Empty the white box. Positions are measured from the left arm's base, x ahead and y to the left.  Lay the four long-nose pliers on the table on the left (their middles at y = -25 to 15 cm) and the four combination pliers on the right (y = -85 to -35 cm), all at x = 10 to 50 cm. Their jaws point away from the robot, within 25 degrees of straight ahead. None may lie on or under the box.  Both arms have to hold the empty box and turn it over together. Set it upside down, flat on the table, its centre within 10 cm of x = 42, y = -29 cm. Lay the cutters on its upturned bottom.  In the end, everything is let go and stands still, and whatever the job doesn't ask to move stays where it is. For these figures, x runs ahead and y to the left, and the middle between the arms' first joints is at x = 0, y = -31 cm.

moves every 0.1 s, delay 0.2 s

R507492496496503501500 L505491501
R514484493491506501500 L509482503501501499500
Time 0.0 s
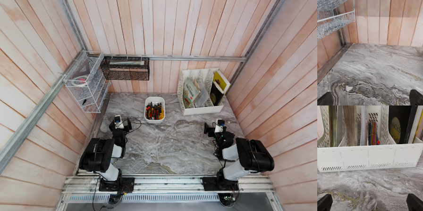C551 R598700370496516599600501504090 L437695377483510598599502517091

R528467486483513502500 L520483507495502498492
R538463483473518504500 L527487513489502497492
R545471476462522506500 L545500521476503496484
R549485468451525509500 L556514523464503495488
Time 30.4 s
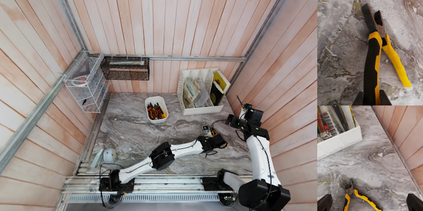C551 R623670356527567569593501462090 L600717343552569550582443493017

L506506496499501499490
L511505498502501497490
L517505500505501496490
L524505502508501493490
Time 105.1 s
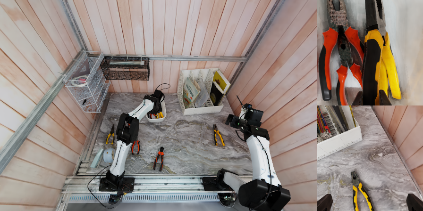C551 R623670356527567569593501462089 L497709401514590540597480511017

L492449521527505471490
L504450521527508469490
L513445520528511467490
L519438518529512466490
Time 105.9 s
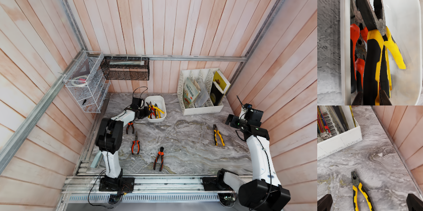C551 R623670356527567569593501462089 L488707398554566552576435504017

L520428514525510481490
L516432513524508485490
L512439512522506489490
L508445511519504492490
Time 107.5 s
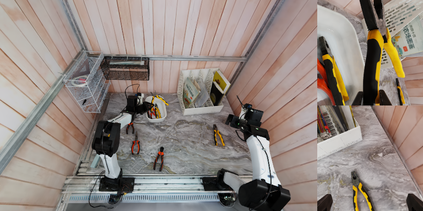C551 R623670356527567569593501462089 L495687401574535558555419479017

L500505500
L500505500
L500504500
L500504500
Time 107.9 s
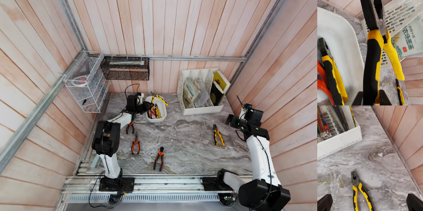C551 R623670356527567569593501462089 L495687401574534558555419478017

L500504500
L500504500
L500504500
L500504500
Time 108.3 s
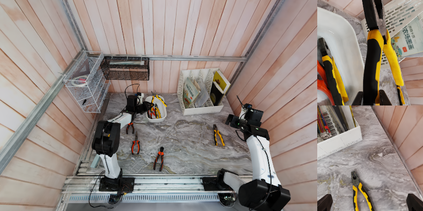C551 R623670356527567569593501462089 L495687401574534558555419478017

L500504500
L500504500
L500504500
L500504500
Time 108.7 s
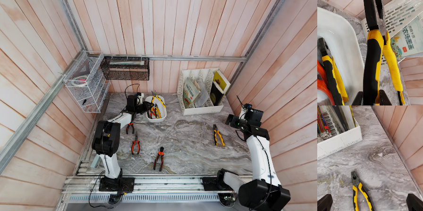C551 R623670356527567569593501462089 L495687401574534558555419478017

L500504500
L500504500
L500504500
L500503500
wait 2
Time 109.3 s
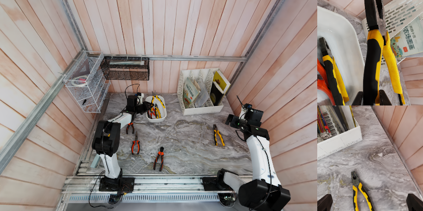C551 R623670356527567569593501462089 L494688402573535558555419479017

hold
L510501492501503495490
L521501484503506490490
L537501471506510480490
L553500460508516473490
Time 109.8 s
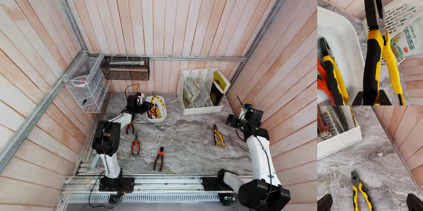C551 R623670356527567569593501462089 L495688401574533559554418478017

L563488453511517471490
L564473451514516471490
L563461449514511479490
L561458449513507485490
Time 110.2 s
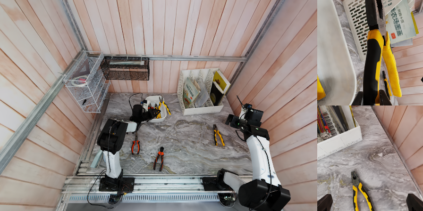C551 R623670356527567569593501462089 L513694388586515548531409472017

L558473450508502492490
L555485452503498495490
L551491455500495499490
L548494458499493502490
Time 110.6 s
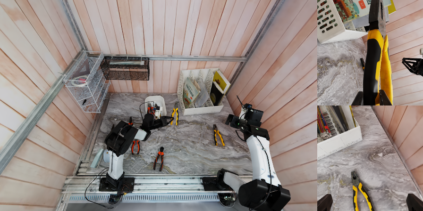C551 R623670356527567569593501462089 L536690368593504537519409463017

L545504460494491510490
L544515461489490517490
L543527463485489523490
L542535465484488526490
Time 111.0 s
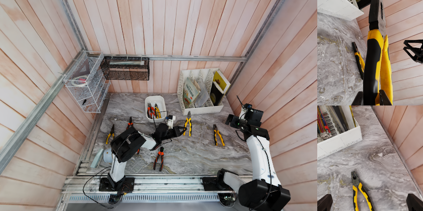C551 R623670356527567569593501462089 L555694350592515536527409468017

L534543470483488529490
L526555474482488531490
L514563482483488531490
L503565485485490530490
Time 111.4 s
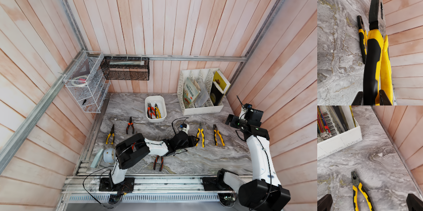C551 R623670356527567569593501462089 L573700335586539535547414479017

L496555490489491525490
L496541493493492519490
L497527497497493512490
L499518498499495507490
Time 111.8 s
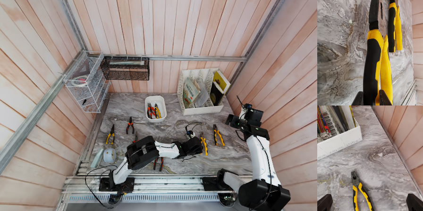C551 R623670356527567569593501462089 L576717330571562532568427492017

L498512500500495504490
L497508503501495503490
L496505504501495502490
L496504504501496502490
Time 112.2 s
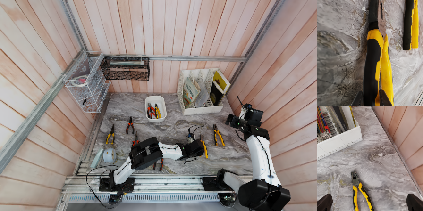C551 R623670356527567569593501462089 L577721328569565532570429493017

L496504505501496502490
L496504505501496502490
L496504504501496502490
L496504504501496502490
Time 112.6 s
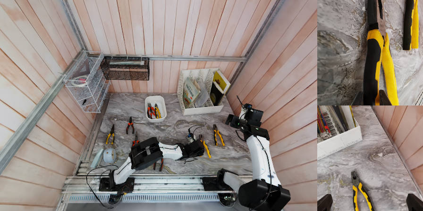C551 R623670356527567569593501462089 L577721328569565532571429493017

L497504503500497501490
L497504502
L497504502
L497503502
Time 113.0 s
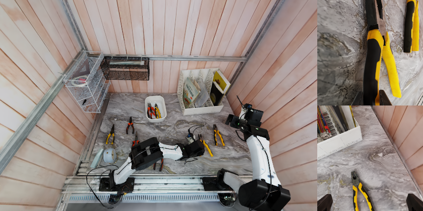C551 R623670356527567569593501462089 L577721329568565534571429494017

L497503501
L498503500
L498503500
L498503500
L498503500
L498503499
L498503499
L498503499
L498503499
L498503499
L498503499
L498503499
L498503499
L498503499
L498503499
L498503500
L498503499
L499503499500500501514
L499503499500500501513
L498502500500500501512
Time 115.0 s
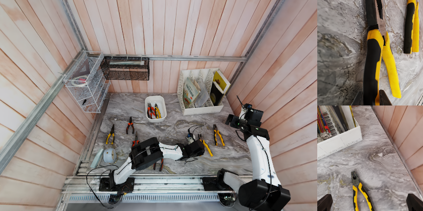C551 R623670356527567569593501462089 L577721329567565535571429495017

L499502498
L496485495500501498500
L493468492500502496500
L483457496500501497500
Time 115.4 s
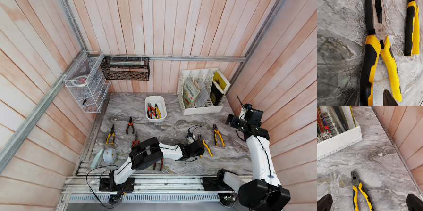C551 R623670356527567569593501462089 L576721330566565537571430495028

L476447500500500499500
L466452512499500505500
L454466524498499513500
L443484538495498521500
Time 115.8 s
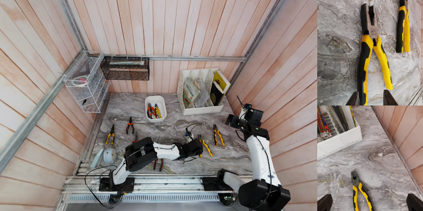C551 R623670356527567569593501462089 L571709329568563538570429494028

L440490543493498525500
L441481543493500525500
L441473540493501524500
L440473538492501524500
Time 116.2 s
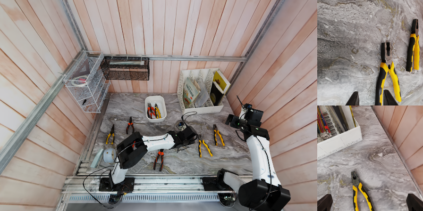C551 R623670356527567569593501462089 L555705347550576541583445502028

L437477536491501525500
L435488536489500527500
L432497535488500529500
L431507534488499530500
